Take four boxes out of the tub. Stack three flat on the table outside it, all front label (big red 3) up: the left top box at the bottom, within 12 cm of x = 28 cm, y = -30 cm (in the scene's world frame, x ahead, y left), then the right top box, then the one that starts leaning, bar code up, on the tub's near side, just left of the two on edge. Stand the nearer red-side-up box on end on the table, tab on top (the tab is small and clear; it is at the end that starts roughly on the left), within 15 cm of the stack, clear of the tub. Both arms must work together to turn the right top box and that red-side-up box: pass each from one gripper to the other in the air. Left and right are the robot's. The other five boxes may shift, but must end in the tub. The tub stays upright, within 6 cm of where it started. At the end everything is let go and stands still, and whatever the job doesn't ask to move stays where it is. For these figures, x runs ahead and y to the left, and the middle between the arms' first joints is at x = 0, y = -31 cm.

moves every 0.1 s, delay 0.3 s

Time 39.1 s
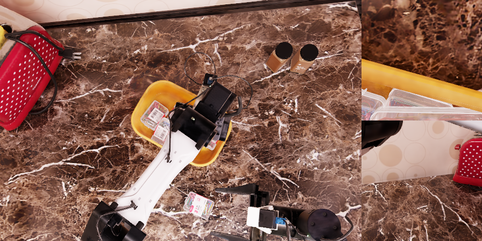C577 R513684244401502515515501599076 L510729301509594532597499475080

L498502497499499501490
L498501498499500501490
L498501498499500501490
L499501499
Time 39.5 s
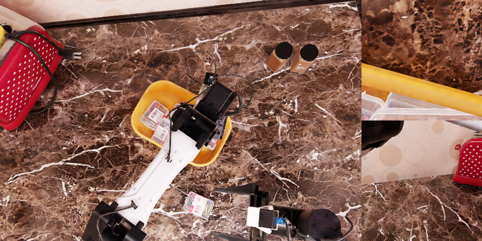C577 R513684244401502515515501599076 L511728301509594531597499474068

hold
hold
hold
hold
hold
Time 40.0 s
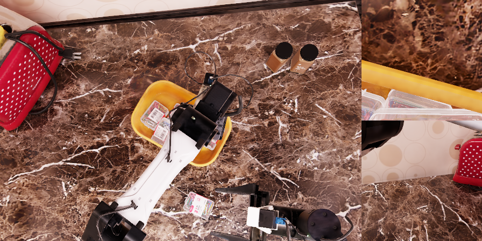C577 R513684244401502515515501599076 L510728301509595531597499474068

L500492500501500499490
L500483500503499498490
L499467496503499492490
L498451492504498486490
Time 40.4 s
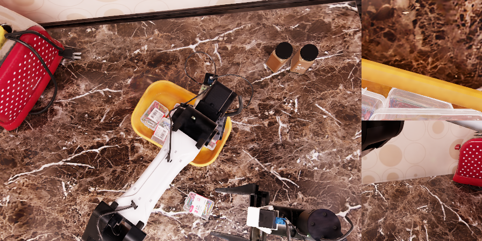C577 R513684244401502515515501599076 L510728301508595531597500474068

L498443486503497479490
L501437487504495472490
L505439487504495467490
L507446484503496466490
L509451483503497465490
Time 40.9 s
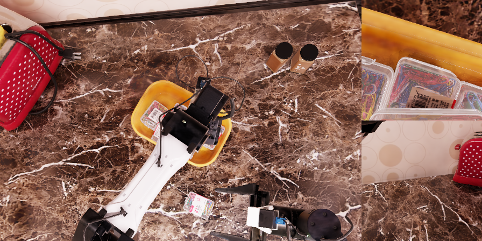C577 R513684244401502515515501599076 L507722295517594528597489478068

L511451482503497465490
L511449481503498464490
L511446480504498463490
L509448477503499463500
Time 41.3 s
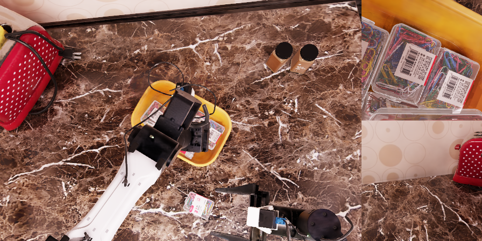C577 R513684244401502515515501599076 L504713287542587526591460487062

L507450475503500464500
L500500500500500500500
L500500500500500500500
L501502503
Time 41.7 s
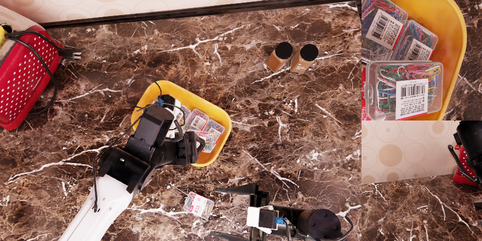C577 R513684244401502515515501599076 L503706279562574525578437493057

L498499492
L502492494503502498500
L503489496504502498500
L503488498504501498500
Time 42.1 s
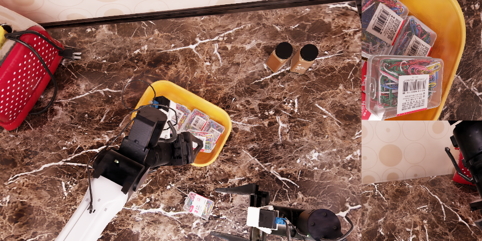C577 R513684244401502515515501599076 L502709280560576524579439496057

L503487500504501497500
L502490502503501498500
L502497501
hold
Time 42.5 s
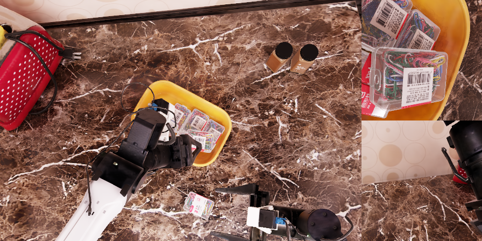C577 R513684244401502515515501599076 L502707280561575526578438495057

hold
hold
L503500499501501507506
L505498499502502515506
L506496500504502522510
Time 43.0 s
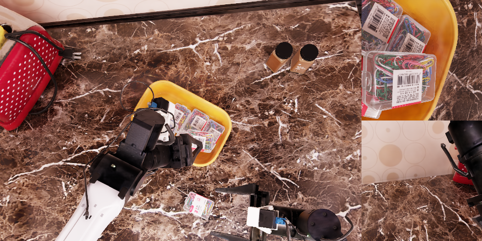C577 R513684244401502515515501599076 L502706280562574526578438493058

L504499501504501526507
L497509499501500530510
L492515497499498533507
L490515497500498534510
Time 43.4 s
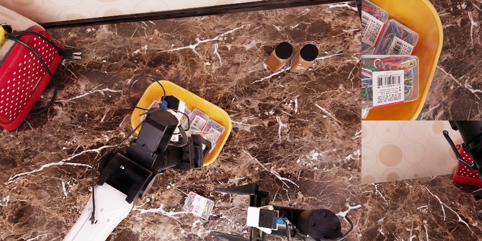C577 R513684244401502515515501599076 L507699280555578529583447485068

L489513496500498534507
L488511496501499534510
L487510496501498534507
L484512496500498527500
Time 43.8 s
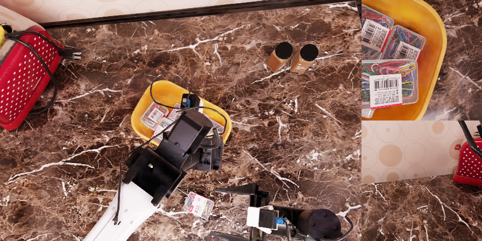C577 R513684244401502515515501599076 L511698280532589532594473482082

L482514496499497520500
L480514497498497514500
L484512500498497511500
L488511501498497509500
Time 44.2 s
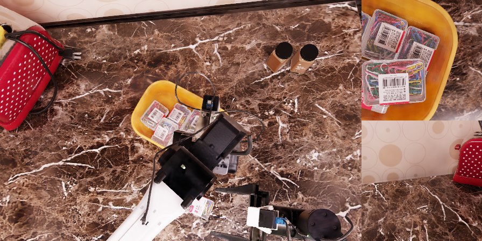C577 R513684244401502515515501599076 L512698278517592534597490480087

L490510502499498508500
L492509502499498506500
L494506501499499504500
L497502501
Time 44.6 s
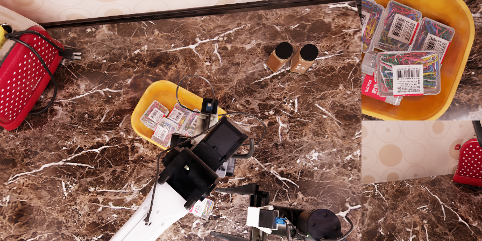C577 R513684244401502515515501599076 L509700278510594533598497481087

hold
hold
hold
hold
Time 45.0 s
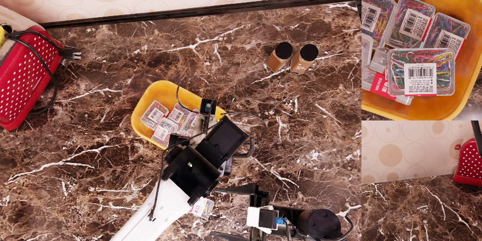C577 R513684244401502515515501599076 L508701278507594533598500482087

hold
L500505503
L500511505500499499500
L500521509499498500500
L501530512
L500537513498498500500
L500537513498498500500
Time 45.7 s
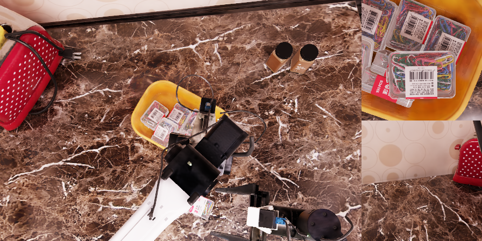C577 R513684244401502515515501599076 L508703280506594533598499483087

L501525510
L503521508
L504518506
L503518505
